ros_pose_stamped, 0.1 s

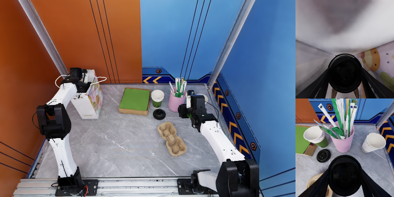R 365 -281 178, 75 3 -66, 4 -100 0, 68. L 566 347 149, 63 1 -77, 2 -100 0, 69. Camera -137 -47 858, 65 -1 -76, -1 -100 0
right_pose: {position: {x: 0.3654, y: -0.2807, z: 0.1784}, orientation: {x: -0.912, y: -0.016, z: -0.410, w: 0.008}}
right_gripper: {position: 0.0677}
left_pose: {position: {x: 0.5657, y: 0.3474, z: 0.1494}, orientation: {x: -0.942, y: -0.008, z: -0.337, w: 0.002}}
left_gripper: {position: 0.0691}

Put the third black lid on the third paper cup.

right_pose: {position: {x: 0.3874, y: -0.3457, z: 0.1718}, orientation: {x: -0.921, y: 0.058, z: -0.385, w: -0.025}}
right_gripper: {position: 0.0622}
left_pose: {position: {x: 0.5673, y: 0.3473, z: 0.1417}, orientation: {x: -0.939, y: -0.008, z: -0.344, w: 0.003}}
left_gripper: {position: 0.0631}
